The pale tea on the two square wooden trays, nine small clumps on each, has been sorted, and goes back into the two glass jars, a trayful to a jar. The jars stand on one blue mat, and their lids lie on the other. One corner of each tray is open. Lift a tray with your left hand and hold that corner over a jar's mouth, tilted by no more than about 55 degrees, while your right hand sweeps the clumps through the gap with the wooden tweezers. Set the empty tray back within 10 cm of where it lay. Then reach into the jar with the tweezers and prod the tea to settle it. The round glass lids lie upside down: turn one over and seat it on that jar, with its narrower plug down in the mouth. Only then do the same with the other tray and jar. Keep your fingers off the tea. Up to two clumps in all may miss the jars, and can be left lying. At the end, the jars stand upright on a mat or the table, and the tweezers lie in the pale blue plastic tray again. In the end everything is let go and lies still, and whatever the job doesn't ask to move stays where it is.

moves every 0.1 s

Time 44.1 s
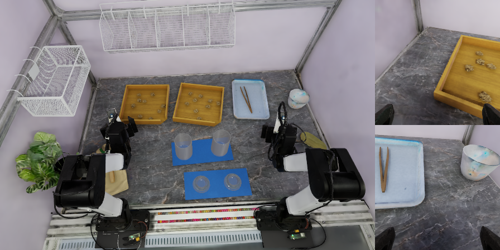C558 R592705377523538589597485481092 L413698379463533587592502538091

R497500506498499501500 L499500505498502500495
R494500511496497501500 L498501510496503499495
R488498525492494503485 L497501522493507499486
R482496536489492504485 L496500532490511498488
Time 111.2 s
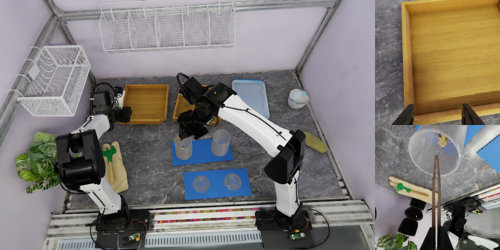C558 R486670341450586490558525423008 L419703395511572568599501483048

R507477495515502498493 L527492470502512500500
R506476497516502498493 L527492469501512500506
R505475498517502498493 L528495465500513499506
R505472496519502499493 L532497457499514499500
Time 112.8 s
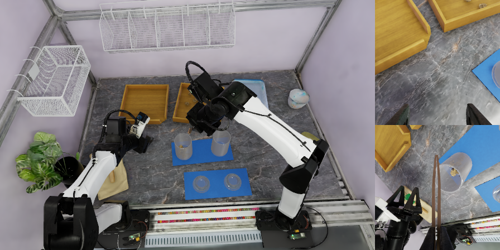C558 R496660346458589519569545443008 L448697359534571562586503449057

R528499526516494491493 L521508462496508500500
R528498527517493491493 L518509462495507500500
R529498528518492491493 L518511460495507501500
R532499532519491490493 L522512454494508501500
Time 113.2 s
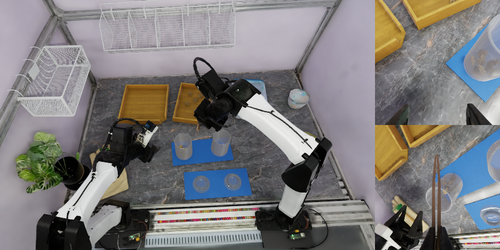C558 R505664354465591524577542452008 L458696347542571557578504438057

R527497528517493492493 L516511463495505501500
R527498529518493491493 L516512465494504501500
R528501530519492490493 L518515464494505502500
R532503532520491489493 L523515458494507502500
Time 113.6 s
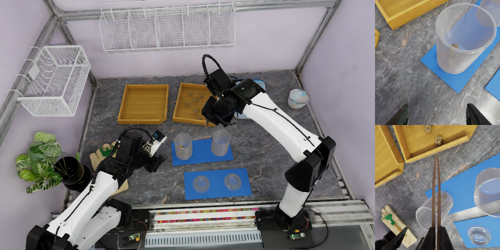C558 R513668361470591529583540460008 L466696337547571552572503430057

R525499527518493492493 L514513468495504502500
R527498531519493491493 L514513472495503502511
R527499533521492490493 L517515473495504502511
R532502536522491489493 L525516468496507502506
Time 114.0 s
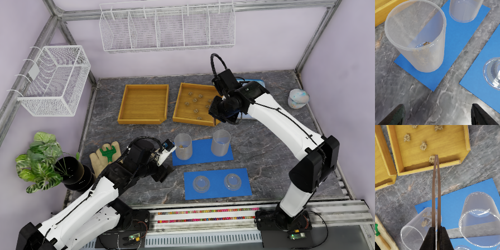C558 R520673368474590536588537470008 L475698328552572546564502423067

R525498529519493491493 L517513476496504502500
R526496532520493491493 L518511482497503502511
R527496534521492490493 L523511485498504502511
R532500536521491488493 L533509482499507501506
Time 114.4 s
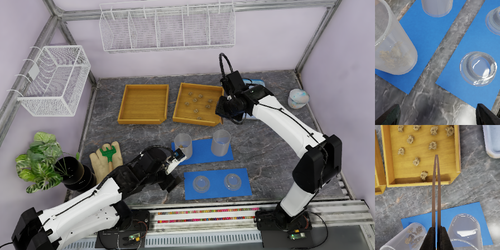C558 R528679375478588542592533480008 L483701320554575538556501417078

R526496531519494490493 L526505488500505499500
R527495532519494490493 L523499493501503498509
R528496534520493489493 L525494495502503496509
R532500536521492488493 L529496493502505497505
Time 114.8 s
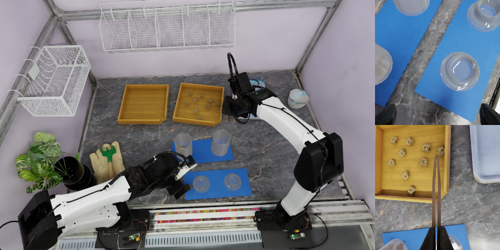C558 R535684382481585549596528489008 L491704315555577532549501413086

R527496531519494490493 L523497494502505497500
R527494533519493490493 L518495496502503497500
R527494536520492489493 L516494498502502497500
R531499538520492487493 L517495496501503497500
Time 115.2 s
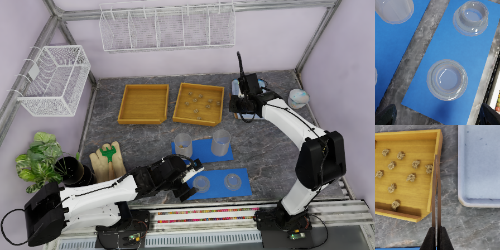C558 R544686390484580558598521498008 L496705313557577529544501410086

R525500531517494489493 L513496498501502497500
R524504532516493489493 L508496499
R525508535516493489493 L505495500
R528512538516492488493 L504495500
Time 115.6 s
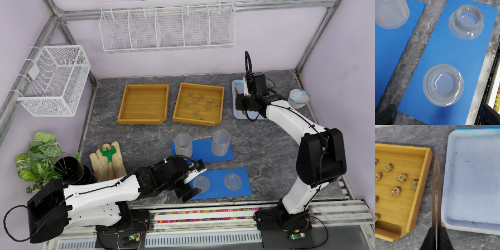C558 R550688397486575564599515505008 L498704313558576528543501410086

R523508530513494490493 L503496500
R522507530513495491493 L503496500
R521506532513495492493 L502497500
R522510533512495493493 L502497500
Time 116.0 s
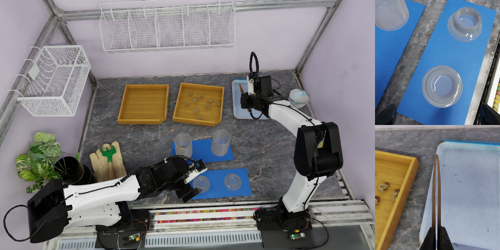C558 R559695406487571570599507511008 L499704313559576528543500410086

R522513530509496494493 L501498501
R520508526509497494493
R514501524509497495493
R510495523510498496493
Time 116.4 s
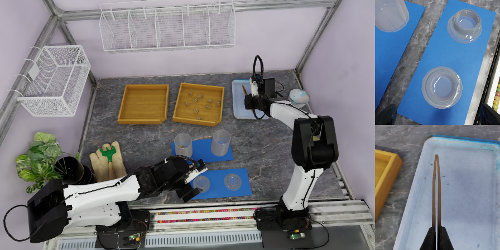C558 R565702411488571569599504513008 L499704313559575529543500410086

R509492522510498497493
R508491520509499497493
R509491519509499497493
R508491518508500496493
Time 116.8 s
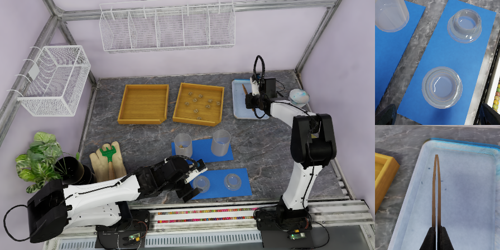C558 R566703414487570571599504514008 L499704313559575529543500410086

R508492517508500496493
R508493517508500497493
R508492516508500497493
R507491514507500497493
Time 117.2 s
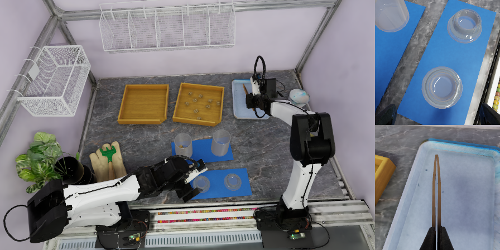C558 R567705415487569571599504515008 L499704313559575529543500410086

R505489513507500497493
R504488512507500497493
R504489511507500497493
R504490510507500497493
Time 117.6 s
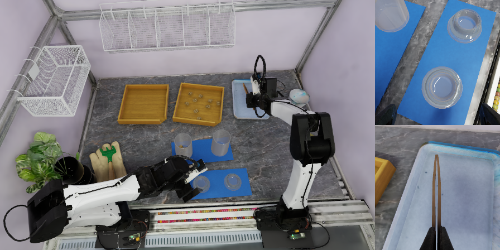C558 R567704416486568572599503516008 L499704313559575529543500410086

R504491509506501497493
R504494507504501498493
R504497504
R503499502
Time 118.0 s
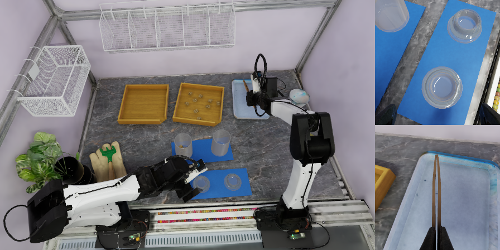C558 R568702418487565575599501516008 L499704313559575529543500410086

R502500500
hold
hold
hold
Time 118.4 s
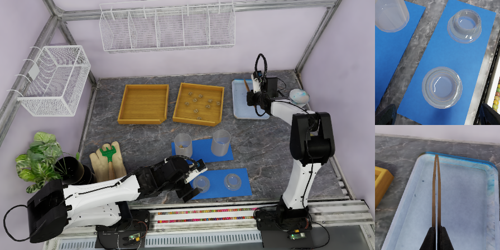C558 R568702419488564576599500516008 L499704313559575529543500410086

hold
R499506501 L505506500
R499510502 L510512501
R499520506 L516523502500501501500
R498525507 L518529502
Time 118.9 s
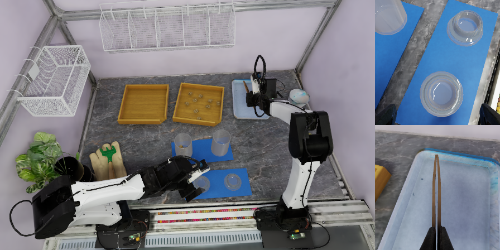C558 R568705419488565575599500516008 L501705314559575529543501410086

R498524508 L515527502
R498519507 L510522501500501499500
R499514506 L506519500
R499511505 L502520498
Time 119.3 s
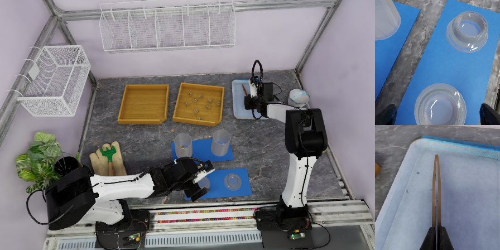C558 R568713421488566574599500516008 L506711315560574529542501409086

R499509504 L498520497
R499509502 L497520496
R499508500 L496521496498501503500
R499509499 L495522495498501503500
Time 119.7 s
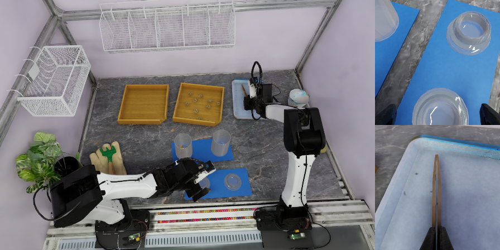C558 R568715423488565575599500516008 L508713316561573529542501409086

R499509498 L494522495498501503500
R499511497 L494521495498501503500
R500512496 L494521495498501503500
R500511495 L494518495498500503500
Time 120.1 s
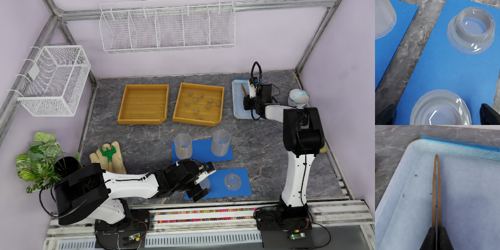C558 R568716423488564576599500516008 L508715316561573529542501409086

R500510495 L493517495498500504500
R499509494 L493515495498500504500
R499509494497500500493 L492515494498501504500
R499510494497500500493 L492515494498501504500
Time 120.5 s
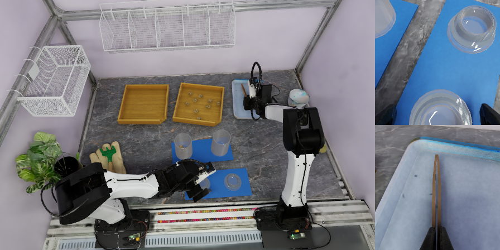C558 R568716423488563576599500516008 L508716316561573529542501409086

R500509494497500500493 L493514494498501504500
R500509495 L493513495498501503500
R500506496 L495509496
R500503498 L497504498
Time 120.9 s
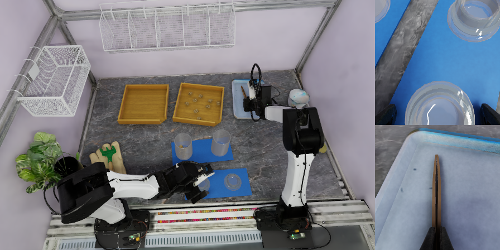C558 R568718422488565575599500516008 L506719315559576528542501409086

hold
hold
hold
R500500499499500500529 L500500500500500500475
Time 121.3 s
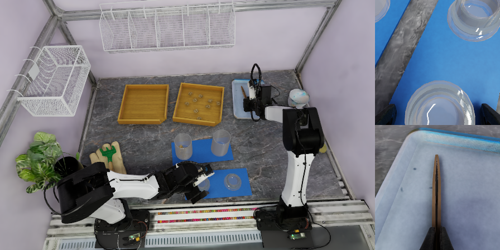C558 R568718422488565575599500516012 L506719315559575528542501409081

R500500499499500500529 L500500500500500500475
R500500499499500500521 L500500500500500500487
L500500501500500500491
R500498501 L500500501500500500491
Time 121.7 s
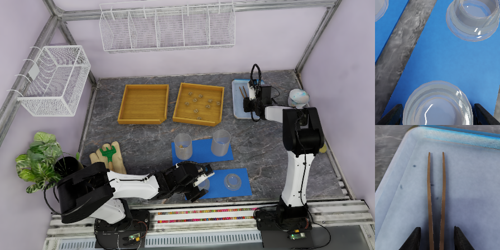C558 R568719422488566574599500516036 L506719314560575528542500409071

R499497501 L500500501500499500491
R499497502
R500497502
R500497502
R500497502
R500497502
R500497502
R500497502
R500497502
R500497502
R500497502
R500498501
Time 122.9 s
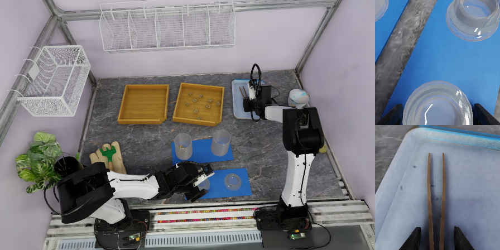C558 R568718422488566574599500516036 L506719314560575528542500409071

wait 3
R500494499 L499495500
R500489498 L499489500
R500477495 L497476499
R500463493502500501500 L496462499
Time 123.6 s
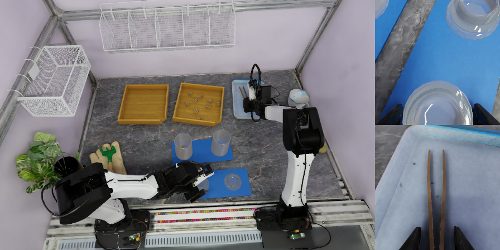C558 R568719421488567573599500516036 L506719314558576527542500409071

R498450487505499503500 L499451504497499497490
R496443482507498506500 L503447508494498494490
R494451471508496509510 L504454512487496492490
R490464463507494511510 L502461514481496491490
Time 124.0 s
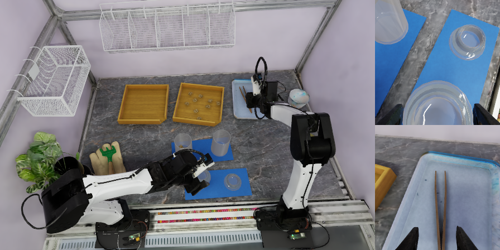C558 R567703416484561578598503517043 L506704318561575526547492412071

R489471459508493513511 L504463514477496489490
R487468462510493514507 L508461513476497487490
R486461465513493515509 L511461510475497486490
R485455467514492515506 L512461509474498486490
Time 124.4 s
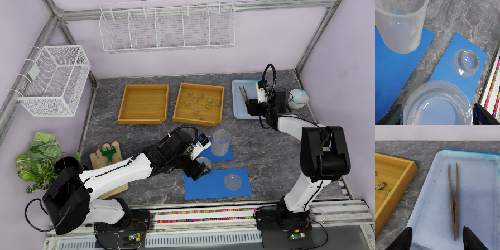C558 R565697403474555580596514522056 L507695326567572517553469421071

R486455466515492515509 L511459509474498485490
R486457465514492515507 L511458510474497484490
R486460464514492515509 L511457510474497484490
R485461464513491515506 L511456510474497484490
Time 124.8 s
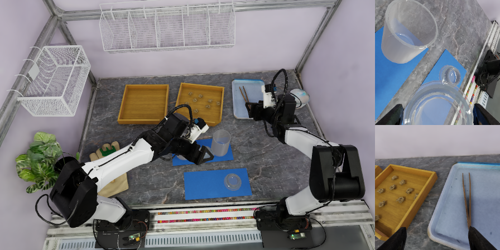C558 R563686392463541583593524530068 L510685334575566507554445436071

R486461463513491515509 L512456512475497484490
R486461462513491515507 L512457514475497483490
R486462461513491514510 L513461518475497483490
R486463461512491514506 L514465522475497483490
